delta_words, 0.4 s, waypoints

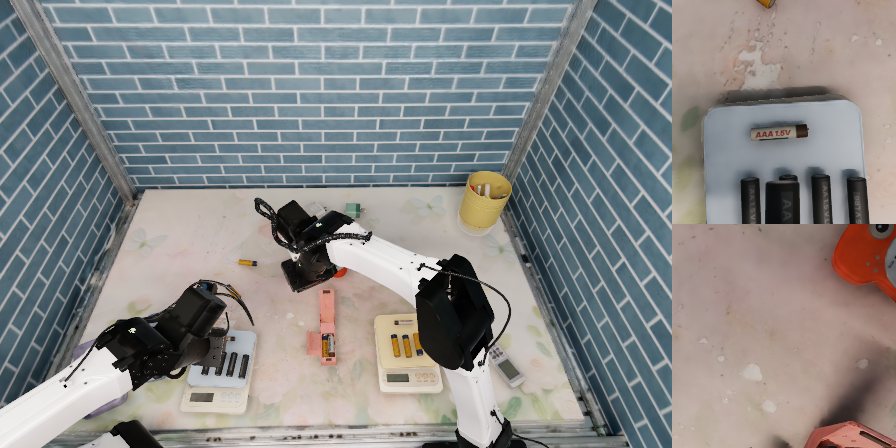R -67 736 481, -22 94 24, 86 7 50, 30. L -240 737 339, 4 87 49, 99 1 -10, 13. Camera 866, 1 75 66, 100 -1 0

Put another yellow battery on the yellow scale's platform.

R left 75 down 6 away 11 tipaway 5 ccw 6 tipleft 1 open 1 L left 43 down 29 near 16 tipaway 5 ccw 2 tipright 1 close 13
